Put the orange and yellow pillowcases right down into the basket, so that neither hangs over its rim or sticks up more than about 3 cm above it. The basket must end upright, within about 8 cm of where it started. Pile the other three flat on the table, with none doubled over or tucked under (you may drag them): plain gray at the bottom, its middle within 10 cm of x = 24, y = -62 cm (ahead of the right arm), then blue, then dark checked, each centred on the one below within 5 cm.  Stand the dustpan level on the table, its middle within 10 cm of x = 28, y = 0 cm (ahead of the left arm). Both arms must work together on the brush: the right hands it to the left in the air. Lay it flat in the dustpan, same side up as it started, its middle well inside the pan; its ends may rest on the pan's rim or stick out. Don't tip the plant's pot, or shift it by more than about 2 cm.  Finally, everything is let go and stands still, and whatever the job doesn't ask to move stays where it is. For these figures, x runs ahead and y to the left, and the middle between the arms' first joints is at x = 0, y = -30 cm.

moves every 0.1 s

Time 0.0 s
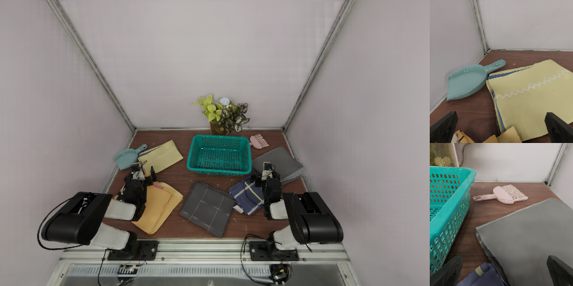C550 R563681348509530595600498491096 L397675350470518594595512528096

R503501492488494498493
R506502484475489497493
R508499478466483496489
R504508473458479495493
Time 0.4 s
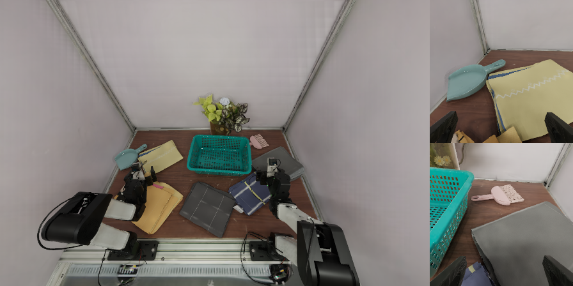C550 R567674347506537593600495495087 L397675350470518594595512528096

R498532462447476496489
R495544453441475497492
R495535448442475497489
R495527447445475498493
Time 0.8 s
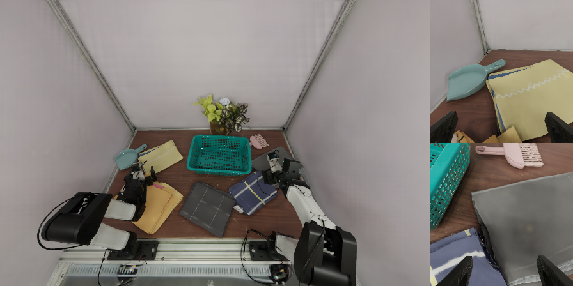C550 R571678341494578563598492519071 L397675350470518594595512528096

R496521445447475498489
R498516445449476498493
R501511445450476498489
R505506445451477497493
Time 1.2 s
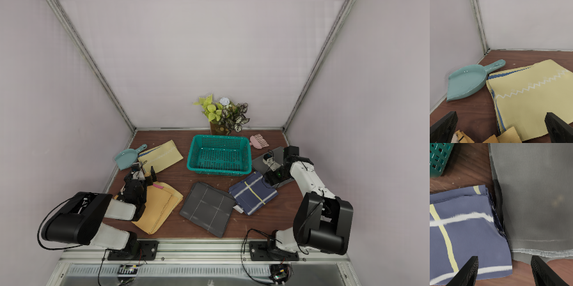C550 R572681334488596525592502538059 L397675350470518594595512528096

R503502454463483498500
R500499462476489499500
R498496470486493500500
R498495480491496501500
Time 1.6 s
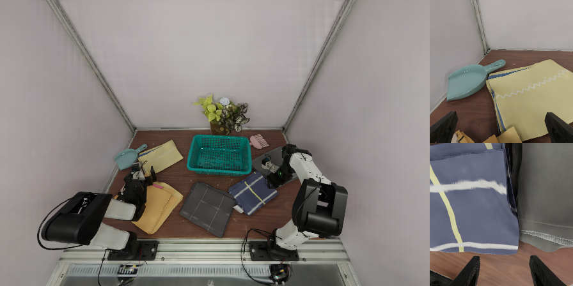C550 R573683326488599497587512548056 L397675350470518594595512528096

R498495487494497501500
R498495490495498501500
R498496493497498500500
R499497495
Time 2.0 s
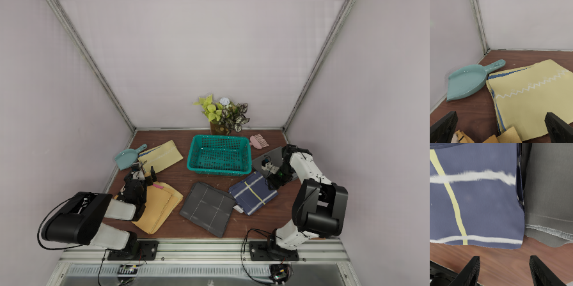C550 R573682323488599493586514549056 L397675350470518594595512528096

R499498497
hold
hold
R500499502
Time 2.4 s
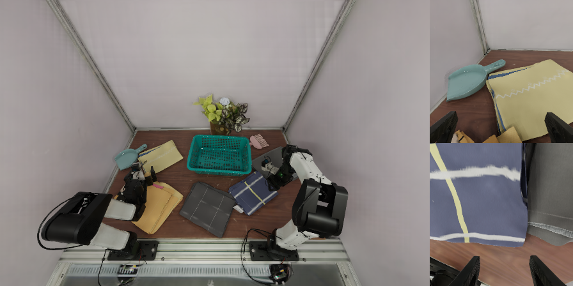C550 R573682322488599491586515549056 L397675350470518594595512528096

R500499502
R500499502
R500499502
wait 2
R505513500
R509524499501498500500
R512532497
R512534495
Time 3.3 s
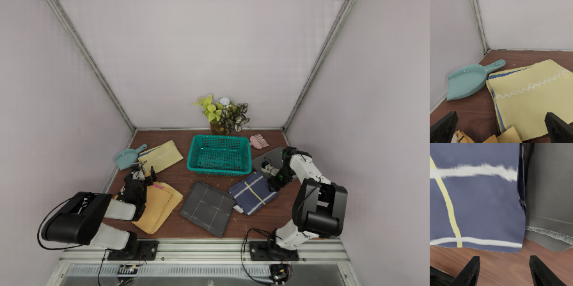C550 R575686322489599493585513551056 L397675350470518594595512528096

R510527497
R506526497
R503525497
R502525495497500501500
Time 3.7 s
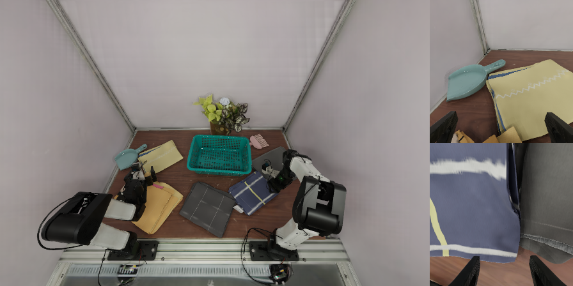C550 R576691323489599495585512552056 L397675350470518594595512528096

R502524494496500501500
R502522494496500501500
R502521493497500501500
R501521493497501501500
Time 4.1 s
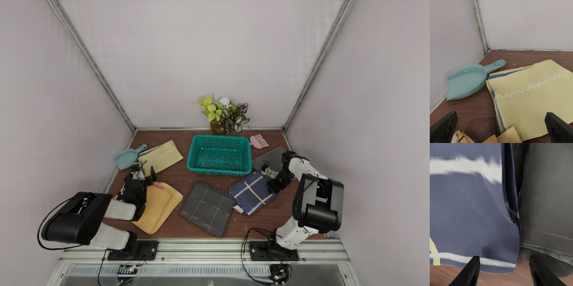C550 R576694324489599495584512553056 L397675350470518594595512528096

R501521492496501501500
R501518493496501502500
R501516492496501502500
R501514492496501501460
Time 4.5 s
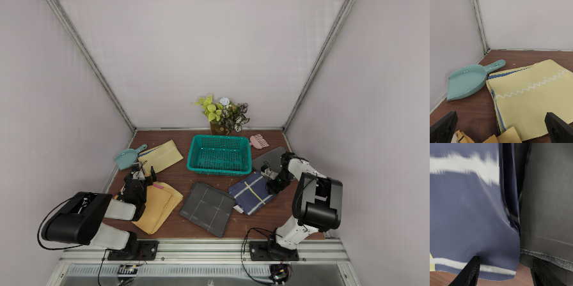C550 R576696324489599495584512553047 L397675350470518594595512528096

R501513492496501501460
R501513492496501501463
R500513491496501502483
R499512489495501502491
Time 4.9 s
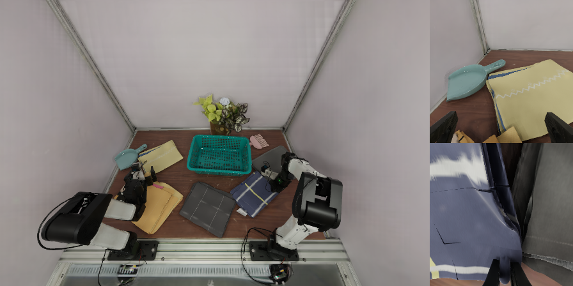C550 R577697324490599495584511553009 L397675350470518594595512528096

R499509490496501502492
R498508491496501501492
R498508491496501501492
R498508491496501501492
R498508491496501501492
R498508491496501501492
R498508491496501501492
R498508491496501501492
R498508491496501501492
R499508491496501501492
R496486489497503499492
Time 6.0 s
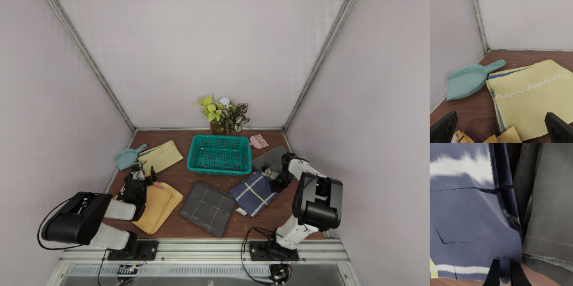C550 R577697324489599496584512553009 L397675350470518594595512528096

R493463488498504497492
R491442486499506495492
R491424490502507493492
R492417495505507492492
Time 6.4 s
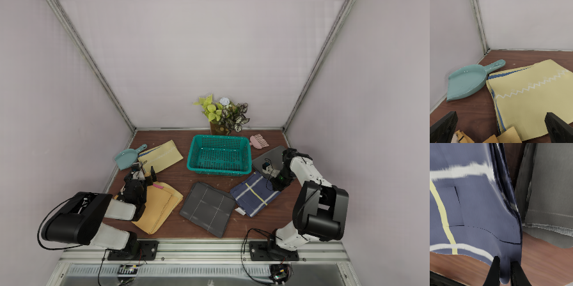C550 R575682322493600496586508550009 L397675350470518594595512528096

R493419494504508493492
R505437507501508495492
R516452523499508496492
R530472537500507495492
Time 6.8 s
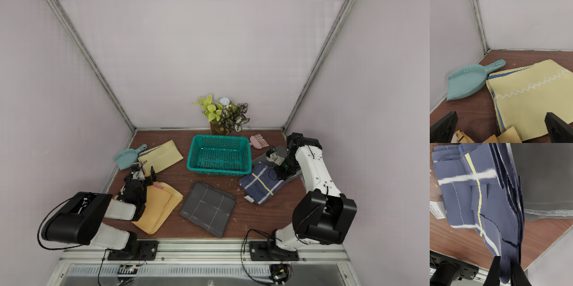C550 R577663328499600501589501546009 L397675350470518594595512528096

R538487543500507494492
R548494540504505487492
R554492539509503480492
R557497539513501474492
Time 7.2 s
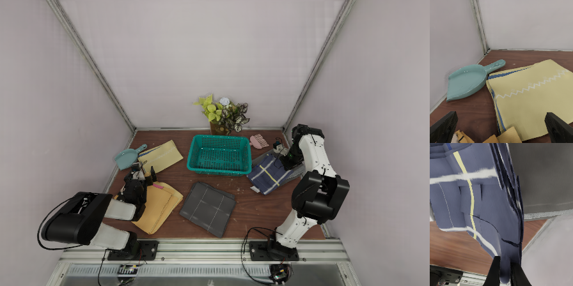C550 R591664340509600501591491541009 L397675350470518594595512528096

R561501544517500470492
R561511550518500469492
R559521551517500470492
R555525551515500475492
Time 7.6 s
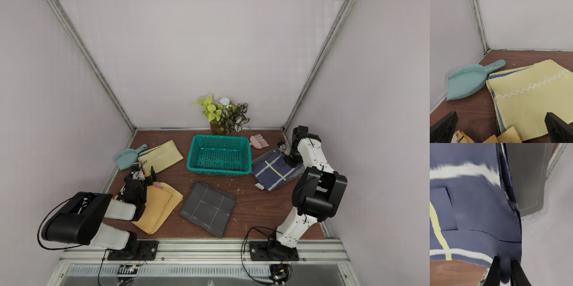C550 R606673349533594511585466540009 L397675350470518594595512528096

R551524550514500480492
R548521547513501485492
R543520543512501489492
R539521539510500492492
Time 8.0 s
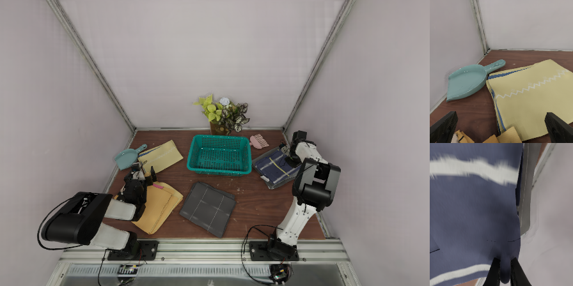C550 R617686358542590514581456539009 L397675350470518594595512528096

R537520539509500494492
R529505534509500494514
R519493527509500495512
R509493515506500496509
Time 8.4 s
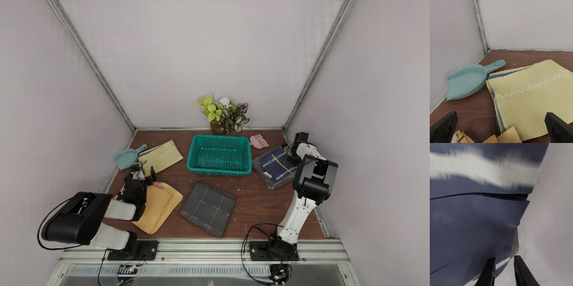C550 R625691364545587517579452537020 L397675350470518594595512528096

R504493512504500498500
R504493512505500498500
R504493511504500498500
R504494510504500498500
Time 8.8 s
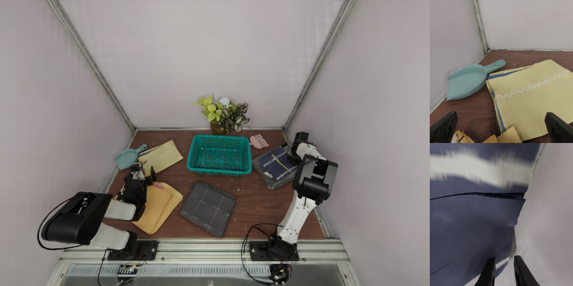C550 R625691366546587519579450536020 L397675350470518594595512528096

R503495508503500498500
R502496505
R502496503
R501497501
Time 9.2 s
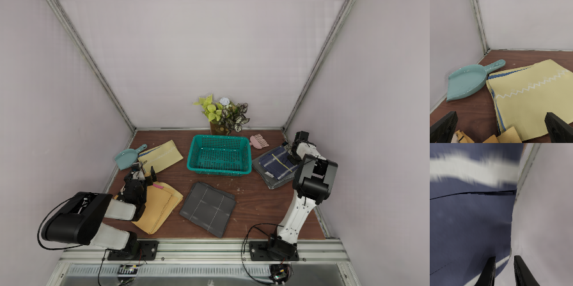C550 R626690367547586521579449535020 L397675350470518594595512528096

R501498500
hold
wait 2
R492484492503507505500
R483470485506513509500
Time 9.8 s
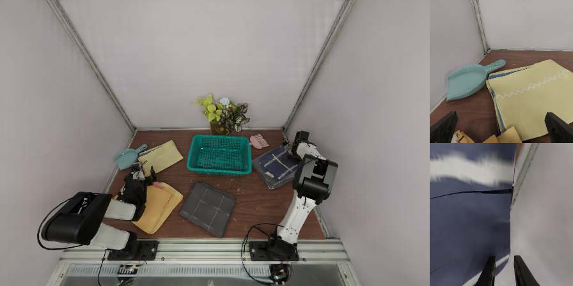C550 R626690367547586520580449533020 L397675350470518594595512528096

R469470474510524517506
R457470466514531523506
R448477461515537526508
R442489457513540529505
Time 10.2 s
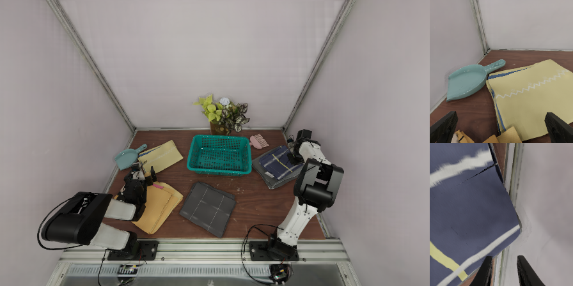C550 R617682358538591519592461502029 L397675350470518594595512528096

R441497457510543530506
R441500457509545530500
R442497457507546529506
R442495457506547529505
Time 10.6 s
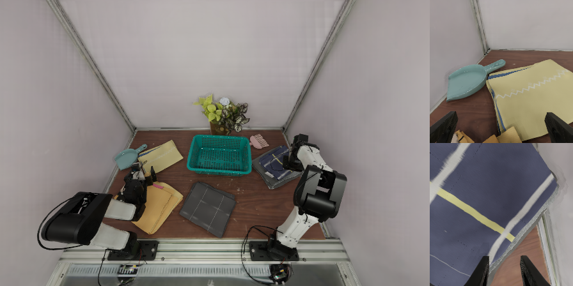C550 R602683347521596515591486461036 L397675350470518594595512528096

R443493458504548528507
R444494457502548528500
R444495456499548527506
R444495456497548527500
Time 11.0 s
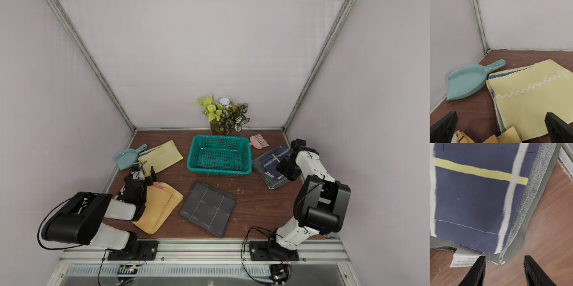C550 R588682337505599513565507425044 L397675350470518594595512528096

R458496467497536521500
R472496478497523514500
R483497486497512508500
R487498488497506506500
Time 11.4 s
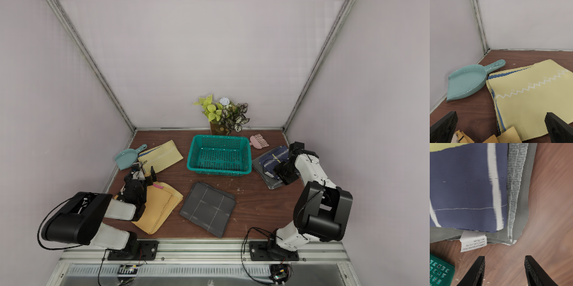C550 R582681333497599513545513412045 L397675350470518594595512528096

R489498489498503505500
R490498489498502504500
R492498490498501503500
R494498493
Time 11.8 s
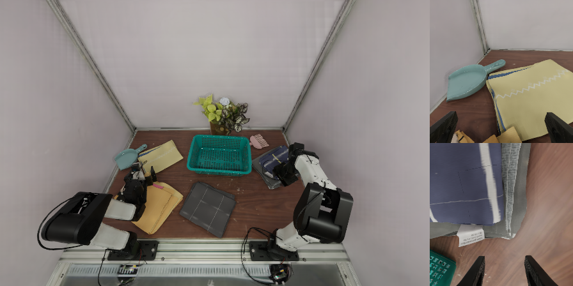C550 R579680331494599511542513410045 L397675350470518594595512528096

R497499497
R499501498
hold
hold
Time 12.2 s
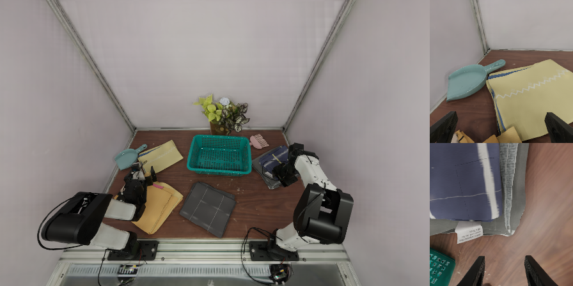C550 R579680330493599511542513410045 L397675350470518594595512528096

hold
hold
R501514501501499499500
R501525502501498499500
R501531503
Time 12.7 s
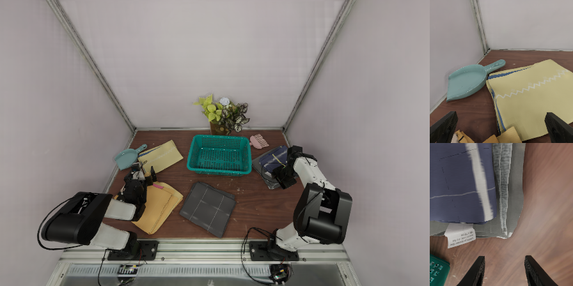C550 R578685328492599509542512410045 L397675350470518594595512528096

R503528508502497499500
R504520510502497499500
R503520509
R503519507
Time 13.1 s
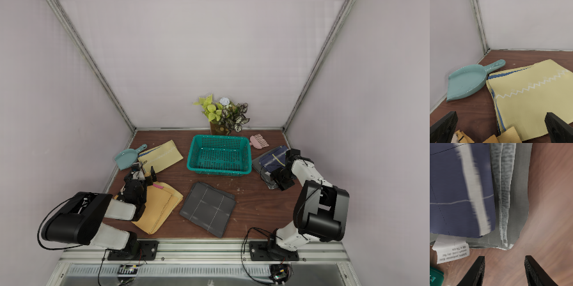C550 R578690329493599511543513411045 L397675350470518594595512528096

R502519505
R502519504
R502517504
R502516504
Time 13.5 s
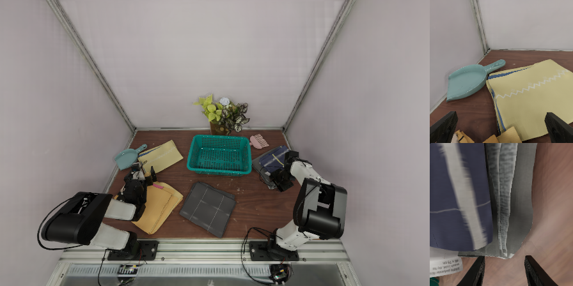C550 R578693329493599511543513411045 L397675350470518594595512528096

R502516504
R502516504
R502513503
R502510503
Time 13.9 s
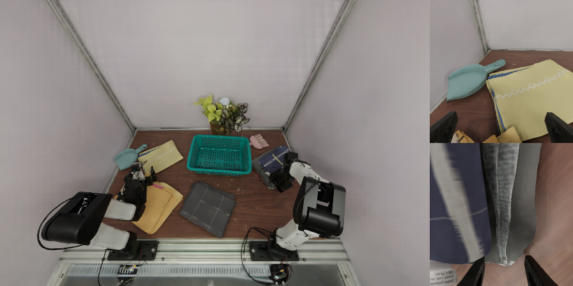C550 R579695329493599511544513411045 L397675350470518594595512528096

R502509503500499500460
R502508503500499500460
R501509500498499500477
R501509499498499500493
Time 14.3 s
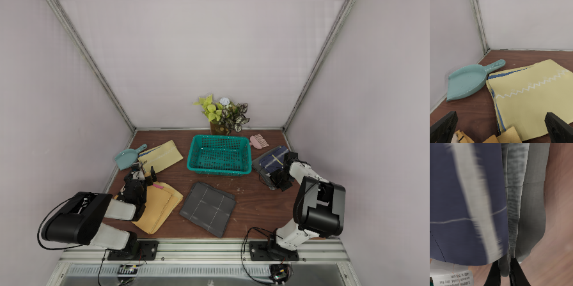C550 R578696330493599513544515411008 L397675350470518594595512528096

R501508499498499500493
R501505499499499500493
R501505499
R501504499
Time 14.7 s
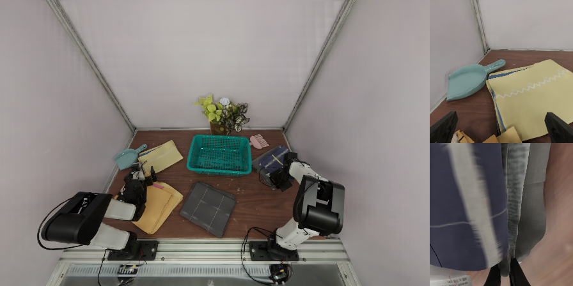C550 R579697330492599512544514412008 L397675350470518594595512528096

R501503499
R501503499
R500503499
R500503499
R500503499
R501503499
R492501487499503500493
R484498475499505500493
R479496467499507500493
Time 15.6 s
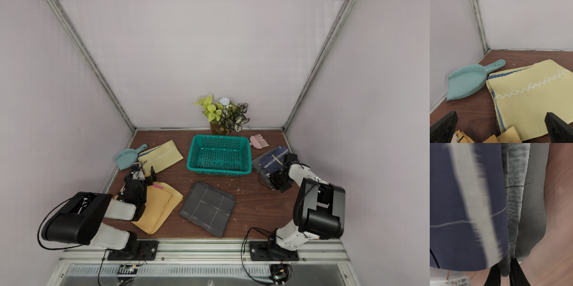C550 R577697329494599515544516412008 L397675350470518594595512528096

R473496458496508501493
R473497456496510501493
R476497459496511501493
R476498458496512500493
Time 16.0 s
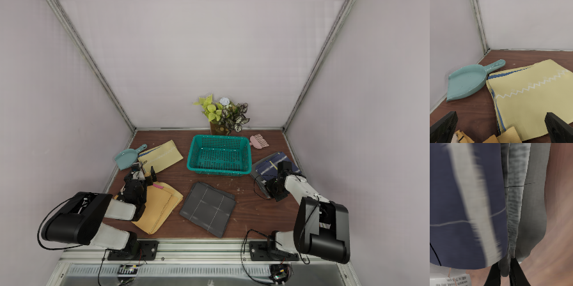C550 R568696318494599515539517409008 L397675350470518594595512528096

R477498457496512500493
R479498459496512500493
R478498457496512500493
R478498456496513500493
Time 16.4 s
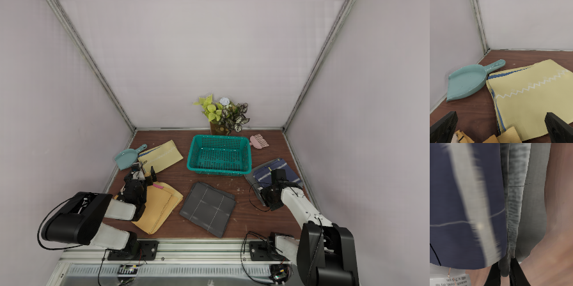C550 R560696308494599516533517407008 L397675350470518594595512528096

R480498458496513500493
R482498460496513500493
R486498464496513499493
R488498468497512499493
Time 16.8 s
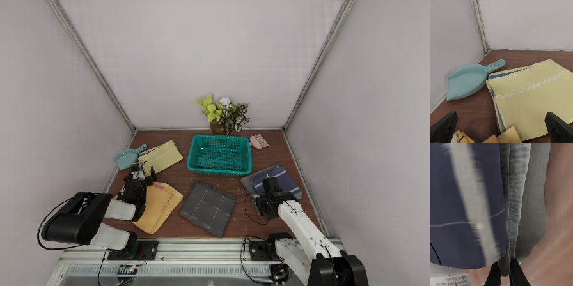C550 R553696298494599515528516405008 L397675350470518594595512528096

R491499471497512499493
R495499476497511499493
R499499483497510499523
R503499488497508499523
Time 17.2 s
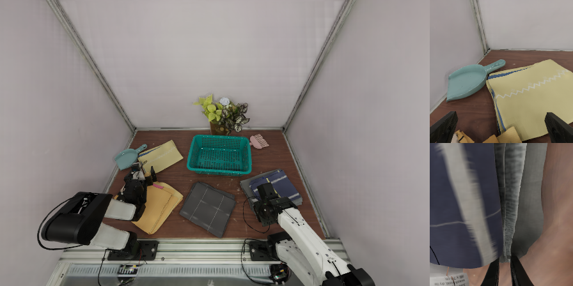C550 R550696292495599514523514404021 L397675350470518594595512528096

R504499491498507498517
R503498496500505498500
R503498496500504498500
R503497497500503499500
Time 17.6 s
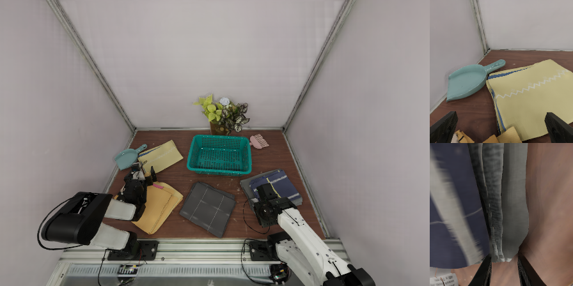C550 R550696291496599513520513403029 L397675350470518594595512528096

R503488497
R503478498
R502479500
R501484503
